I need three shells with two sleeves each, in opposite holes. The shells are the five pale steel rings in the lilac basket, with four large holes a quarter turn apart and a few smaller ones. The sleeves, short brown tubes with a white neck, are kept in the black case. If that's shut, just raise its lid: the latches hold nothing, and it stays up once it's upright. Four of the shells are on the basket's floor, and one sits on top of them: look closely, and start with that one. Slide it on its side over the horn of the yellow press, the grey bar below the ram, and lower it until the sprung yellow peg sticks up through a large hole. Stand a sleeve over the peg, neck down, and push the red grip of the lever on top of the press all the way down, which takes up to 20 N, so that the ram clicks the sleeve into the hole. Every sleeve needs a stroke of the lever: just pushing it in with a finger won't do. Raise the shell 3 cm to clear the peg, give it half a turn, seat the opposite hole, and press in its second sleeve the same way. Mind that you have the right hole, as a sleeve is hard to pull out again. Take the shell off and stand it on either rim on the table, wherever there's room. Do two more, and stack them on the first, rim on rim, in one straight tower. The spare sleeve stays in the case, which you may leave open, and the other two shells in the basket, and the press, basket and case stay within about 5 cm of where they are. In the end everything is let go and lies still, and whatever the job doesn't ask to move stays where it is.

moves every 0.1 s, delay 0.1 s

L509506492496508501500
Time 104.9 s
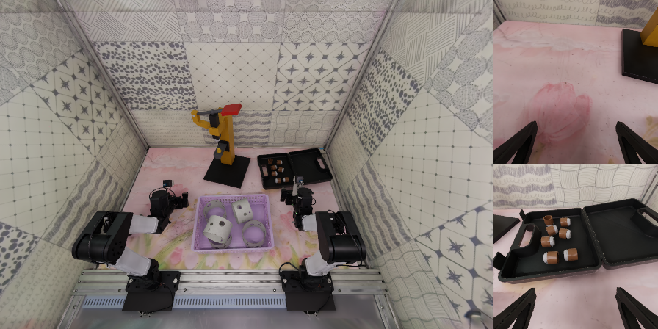C551 R554707381498543590600502501092 L409712378501551586600495502092

L518513483493515503500
L520508477491522504500
L519498474492527505500
L517486475494530505500
L515485474494531505500
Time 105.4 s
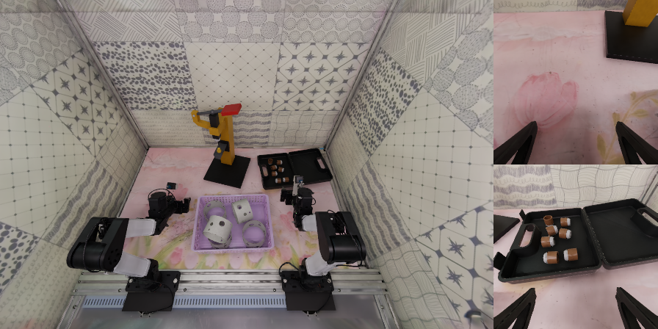C551 R554707381498543590600502501092 L414714372515557581599498484092

L517486474494532505500
L518484475494534505500
L518482475495534504500
L518480474495534504500
L519480472496534504500
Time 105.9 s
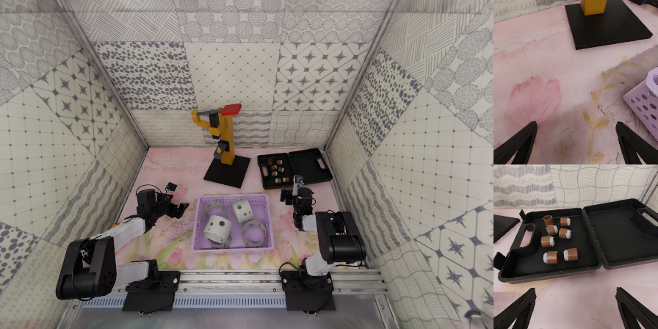C551 R554707381498543590600502501092 L417707365536563569588502452092

L520480470496534504500
L521479469496532504500
L521478469496531504500
L522477469496530504500
L523476468496530503500
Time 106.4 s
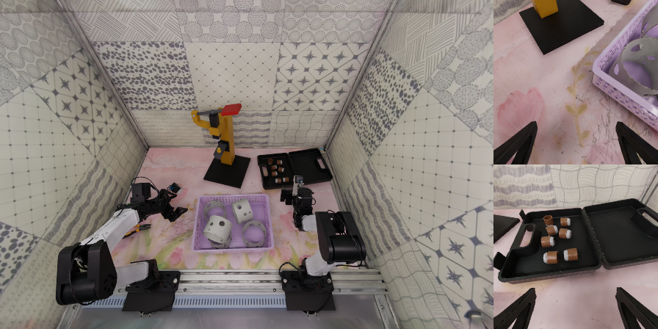C551 R554707381498543590600502501092 L422700358552569550565506424092

L525477467495530503500
L527479466494530503500
L529480465493529503500
L529481464492529503500
L529480464492528503500
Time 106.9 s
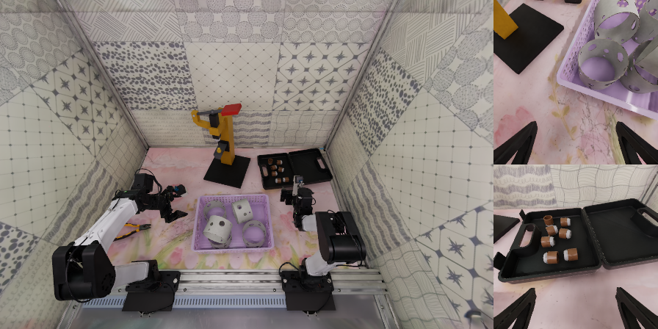C551 R554707381498543590600502501092 L429692350560575529535508407092

L529481464492527504500
L529481463492527504500
L528482463491527505500
L525482464491527506500
L522484466492526506500
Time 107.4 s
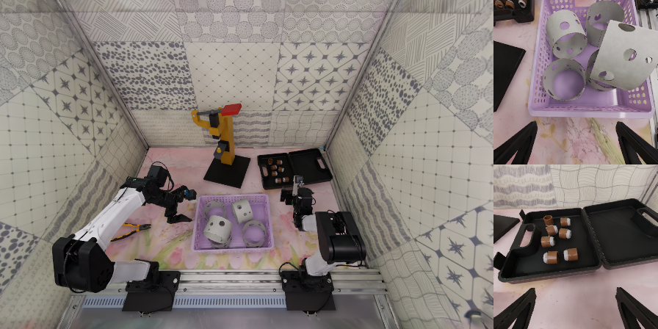C551 R554707381498543590600502501092 L442684340561579505501505400092

L514488471493519505500
L512493476494514504500
L512496481495510503500
L514497485496509502500
L512496488497507501500
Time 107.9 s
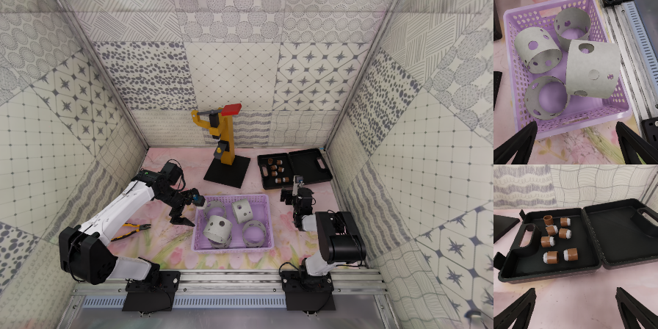C551 R554707381498543590600502501092 L449681334557582489478502402092

L510496490497505501500
L509495492497504501500
L509495493498504501500
L509495493497503501500
L509496493497503501500
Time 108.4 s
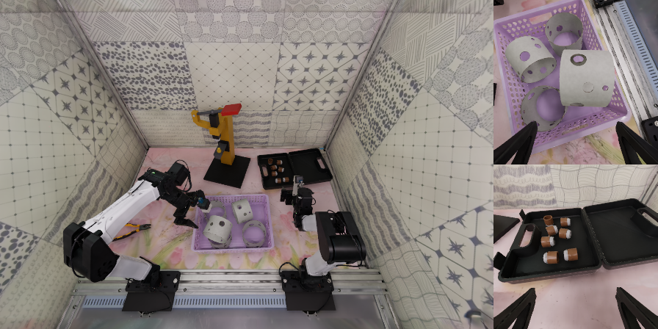C551 R554707381498543590600502501092 L453681332555582485471502404092

L507495494497502500500
L504496495
L502495496
L502495496
L501495496
L502495496
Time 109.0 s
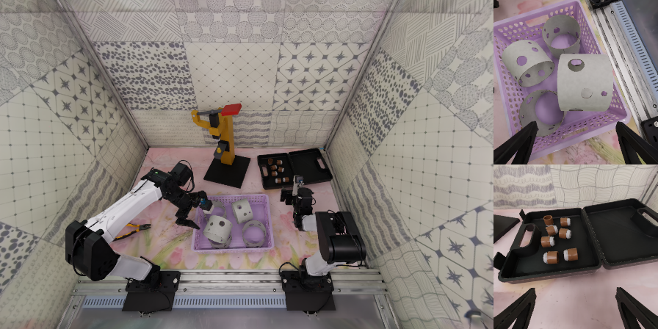C551 R554707381498543590600502501092 L455681331554583484469501405092

L501496496
L501498495
L500499495
L500499496
L501499498
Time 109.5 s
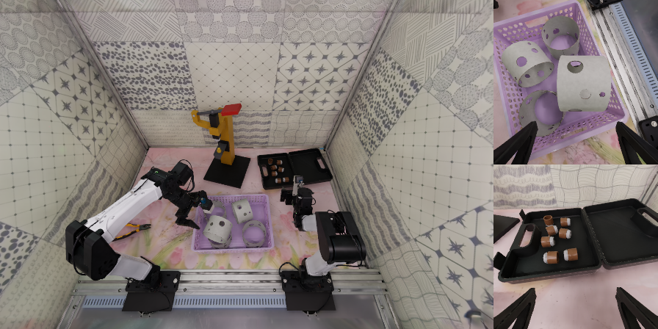C551 R554707381498543590600502501092 L455681330553583482469499405092

hold
hold
hold
hold
hold
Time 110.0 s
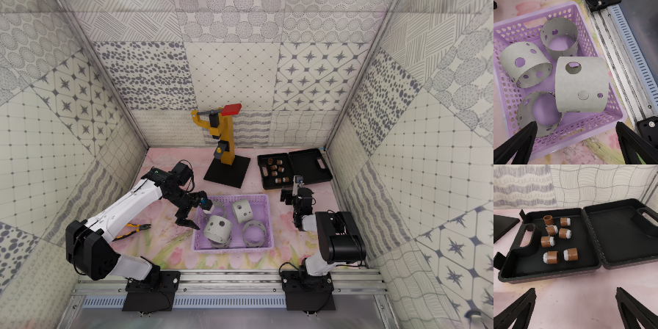C551 R554707381498543590600502501092 L455680330554582482469499405092

L503500502501499500500
L506501503502498500500
L510503500502498500500
L512505498503498499500
L513509498504498499500
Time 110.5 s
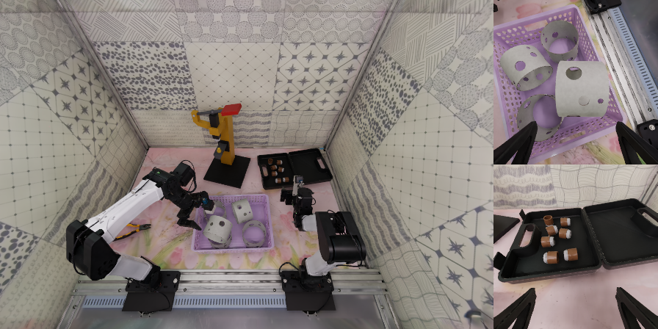C551 R554707381498543590600502501092 L458680329554582482469499405092

L513512498504498499500
L510513498504499500500
L507513498504499500500
L504513498503499501500
L501512498503499501500
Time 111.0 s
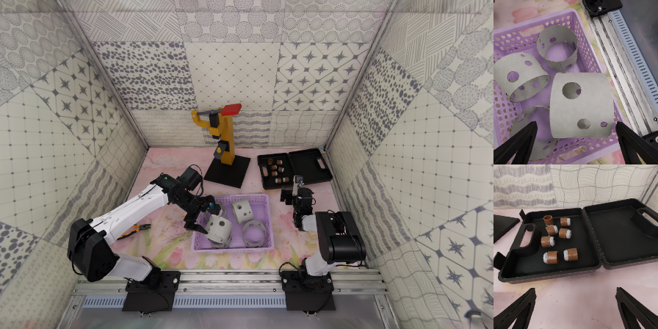C551 R554707381498543590600502501092 L463684327555581481468499405092

L501510499503499501500
L500510498503499501500
L500510498503500501500
L499510497503500502500
L498508499503500501500
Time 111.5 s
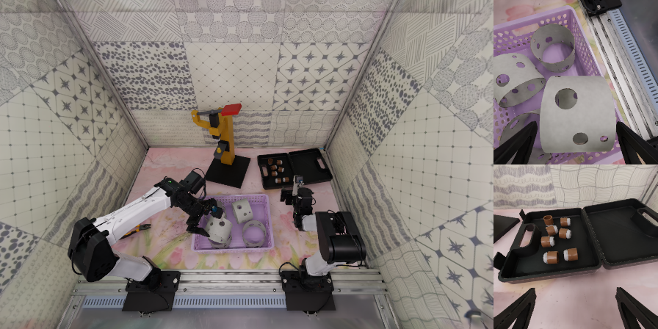C551 R554707381498543590600502501092 L465687325555581479468498405092

L497506500503499501500
L496505502503499501500
L496504502503499501500
L496504501503499502500
L496504501503499502500
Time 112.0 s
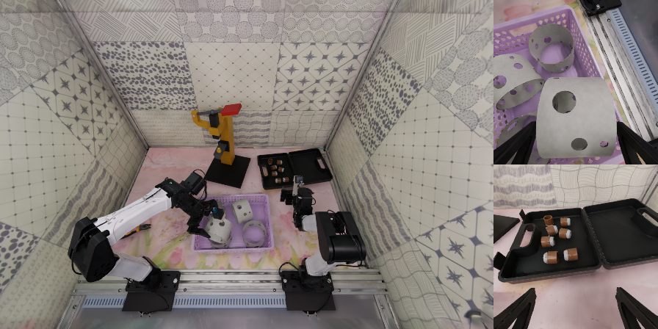C551 R554707381498543590600502501092 L465688324555581479468498405092

L496503501503499501500
L497501501
L498500502
L499500502
hold
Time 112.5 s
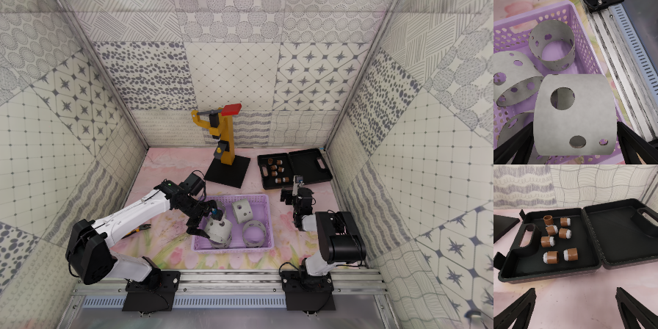C551 R554707381498543590600502501092 L464689325554582482468500405092

hold
hold
L500501500500500500460
L500500500500500500460
L500500500500500500460
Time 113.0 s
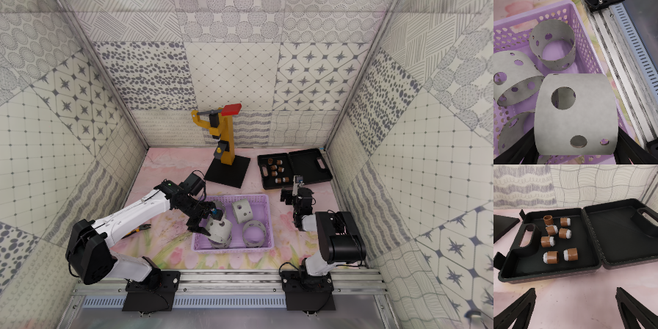C551 R554707381498543590600502501092 L464689325554582482468500405071

L500500500500500500460
L500500500500500500460
L500500500500500500460
L501492497500501497490
L501485494501502494490
L498460495506501487490
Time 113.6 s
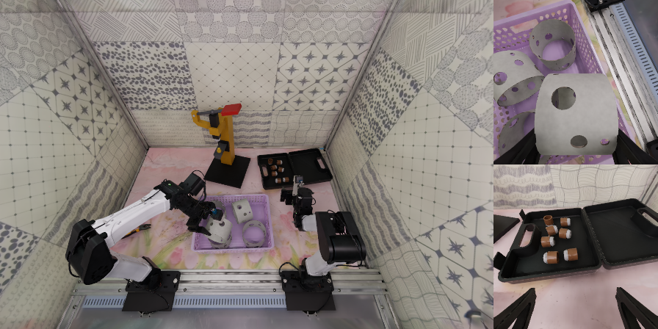C551 R554707381498543590600502501092 L464689325554582482468500405071

L496437496512501481490
L498443497511501482490
L504458498508502485490
L508477498503503489490
L508487500500502493490
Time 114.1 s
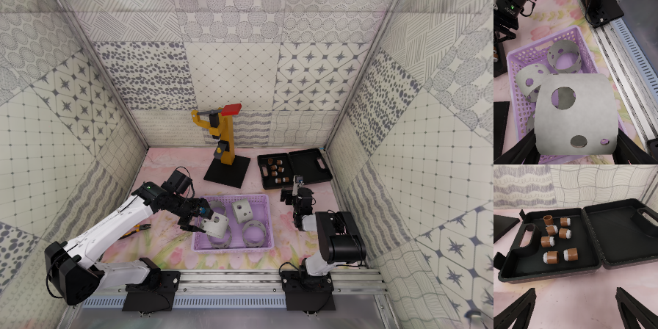C551 R554707381498543590600502501092 L461676324564577492470515406071

L508488500500502493490
L508488500500502493490
L507489501501502494490
L505491502501501495490
L504492503502501497490
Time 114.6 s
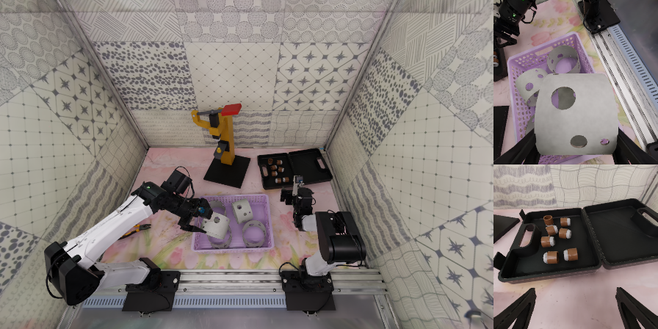C551 R554707381498543590600502501092 L462675323566574490470514406071

L503494503
L502497502
hold
hold
hold
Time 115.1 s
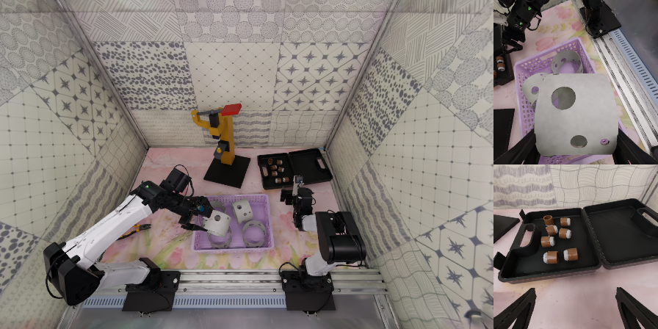C551 R554707381498543590600502501092 L463673324568572491469517406071

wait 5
L499502501
L499502501
hold
R499497496500503500460 L506497511499496498490
R498494492500506499460 L512493523498492495490
R487485487502505499470 L516490536496489493490
R480476483505503500491 L518487544496486492490
R477473482506502500495 L518485547495486491490
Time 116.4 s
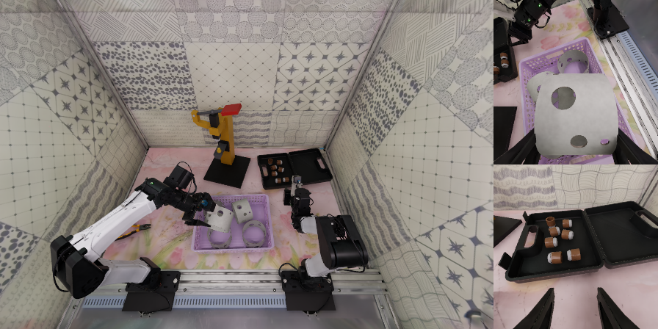C551 R551704379500541591600500500047 L466673330570571493476515404071

R478473483507502500500 L518485545495487491490
R478474484507502500500 L518485544494487491490
R478474484507502500500 L517486544494487492490
R488483488504503500500 L513487531496490493490
R489482489506504500500 L512487531496490493490
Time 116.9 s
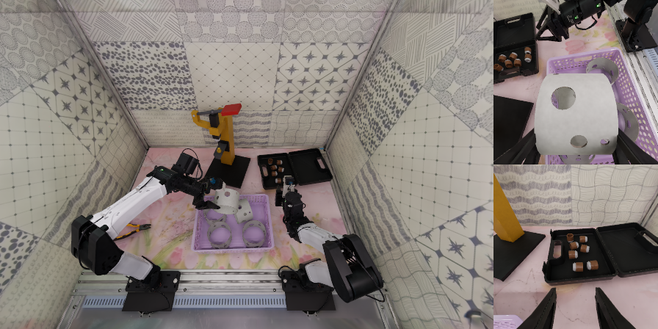C551 R538690373496528596600500505045 L472671349575567501494509401071

R486481488507504500500 L513487533496490493490
R477473486510502501500 L515487541495489492490
R485476489509503501500 L512489534497491493490
R487475489510504503500 L512489534497490493490
R484472489512503503500 L514488537497490493490
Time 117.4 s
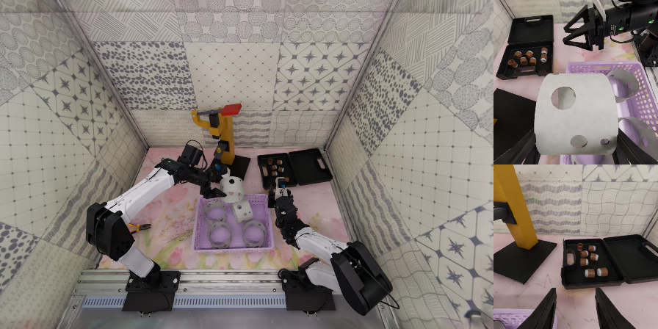C551 R530684369495521598600498505045 L476670359577564506505504400071

R475466486515501504500 L517487545497489492490
R481468489514502504500 L514489540498490493490
R481469489513501505500 L509490529499493495490
R477472488513499504500 L506490520500496496490
R471473487512497504500 L505488517501497496490
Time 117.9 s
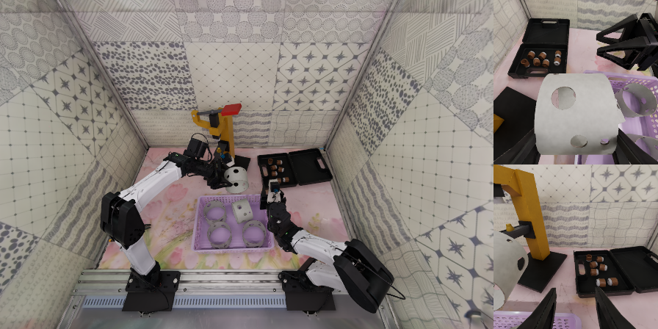C551 R519675364492508599600500508045 L481670371578561511515499401071

R474476489511497503500 L504491514501498497490
R479482495508498502500 L502493510501498497490
R482487501505499502500 L502494507
R482491504503499501500 L501493506
R483492504502498501500 L501493506
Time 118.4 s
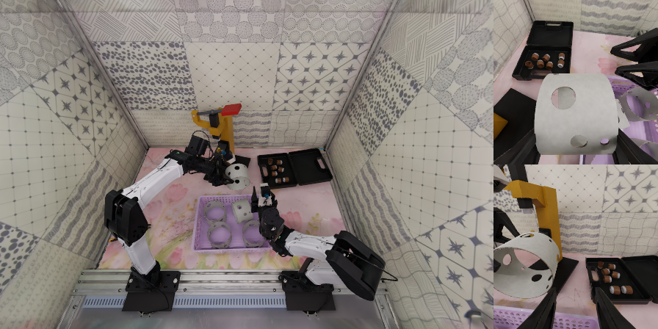C551 R509672361486501599599499514045 L482669374579560512516498401071

R486493503502498501500 L501493506
R488493502502498501500 L501493506
R487494502 L501493505
R486494502502498501500 L502494504
R486494502502498501500 L502496502
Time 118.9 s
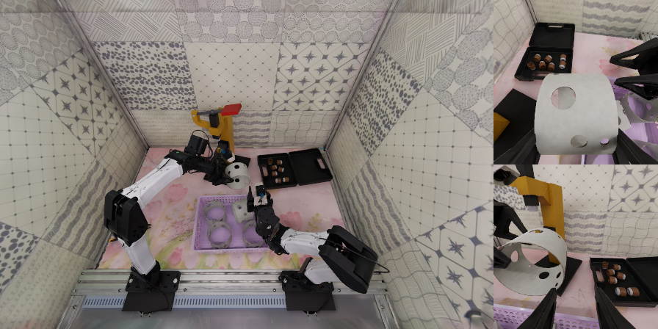C551 R505673362483502599599498517045 L482668375580559513517499401071

R489493502 L501498501
R492492502502499502500
R494491501502499502500
R495491501502499502500
R495492501
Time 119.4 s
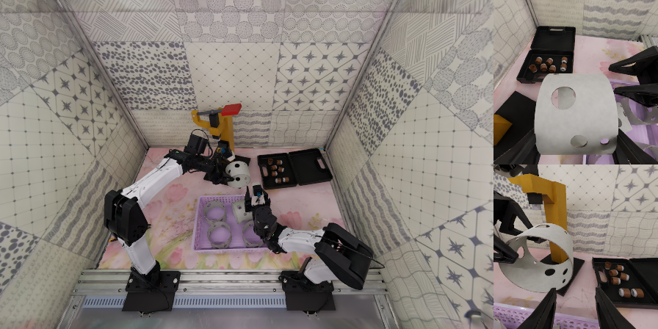C551 R503674362482503598598497518045 L482667376580558514517499401071

R495492501
R496493500
R497496500
hold
hold
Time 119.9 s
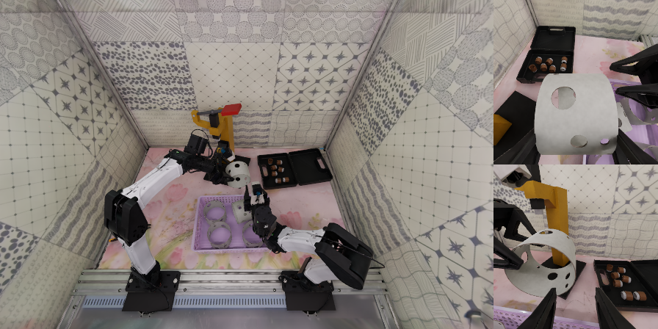C551 R502672362482501598598499518045 L482667376580558513517499401071

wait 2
R498497502501499501500
R495495504502497502500
R495497511503498502500
R495500516502498502500
R497503520501499500500
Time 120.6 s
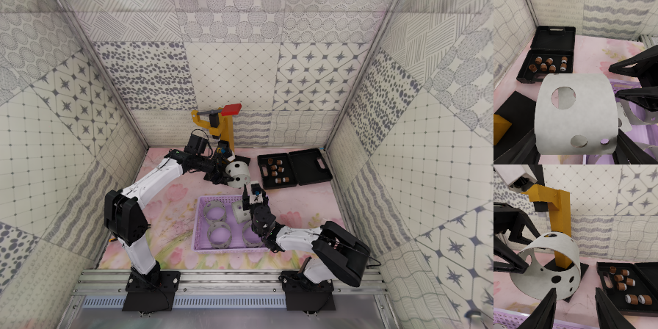C551 R500671364480499598598499520045 L482667376580558513517499401071

R499503520
R500501514
R500501512
R501500511500500500500
R502499513
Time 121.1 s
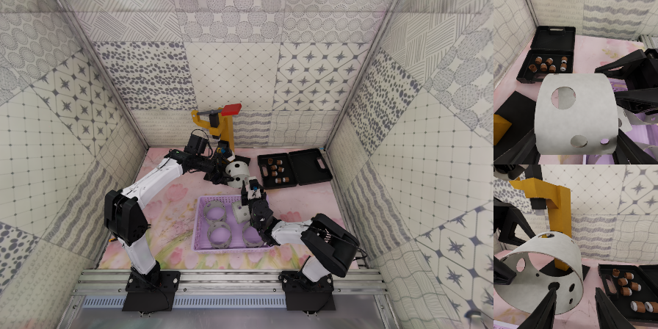C551 R499673370480499598598499520045 L482667376580558513517499401071

R502500513
R503503512
R503504511499501499500
R502503510
R502502507
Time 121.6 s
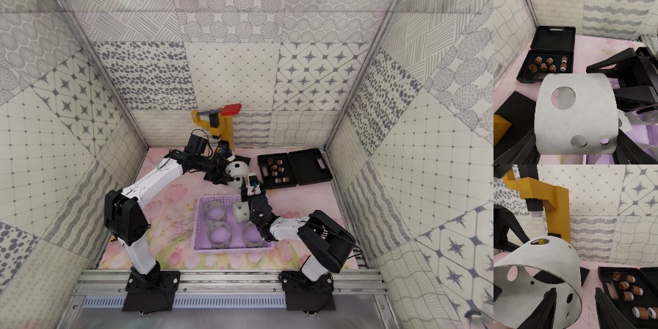C551 R498672374480498598598499520045 L482667376580558513517499401071

R503502505
R504503503
R504503503
R504503503
R504503503
R503503503
R502503501
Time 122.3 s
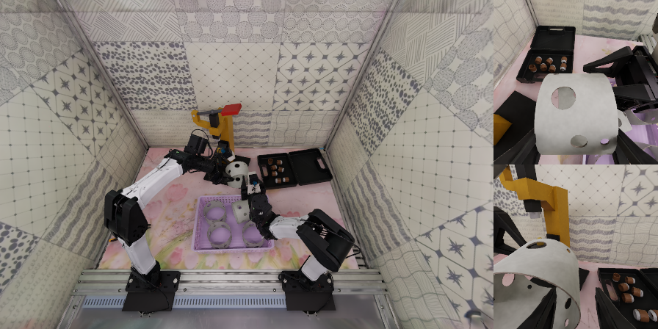C551 R499672375481498598598499519045 L482667376580558513517499401071

R500503500
R500503500
R500503500
R500503500
R500502500
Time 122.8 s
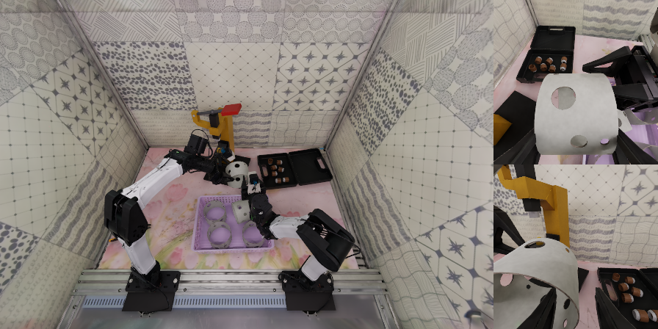C551 R499672375481499598598499519045 L482667376580558513517499401071

hold
hold
hold
hold
R501501500500500500460
R501500500500500500460
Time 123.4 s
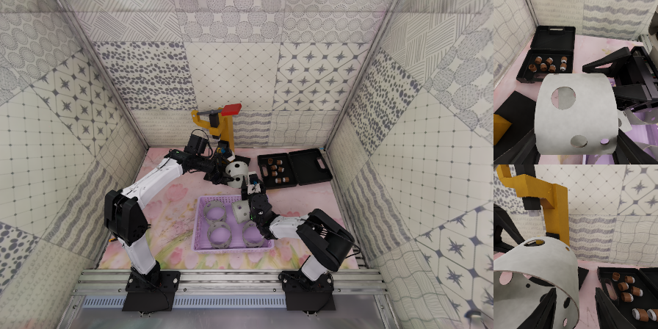C551 R499673375481499598598499519034 L482667376580558513517499401071

R501500500500500500477
hold
hold
hold
L500500500500500501521
L500500500500500500521
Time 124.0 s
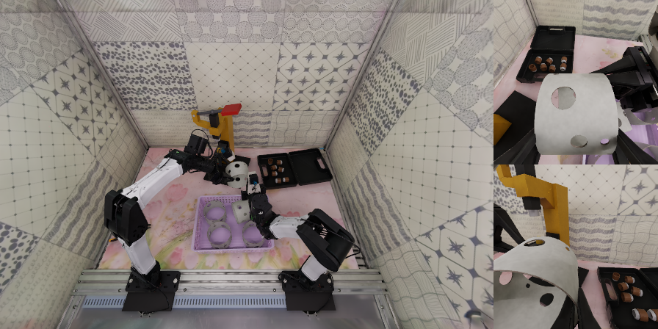C551 R499673375481499598598499519003 L482667376580558513517499401072

L500500500500500500520
R500496499
R500492499503500503498
R500491499503500503498
R500491499503500503498 L490499489496503502500
R500491499503500503498 L480498477493507503500
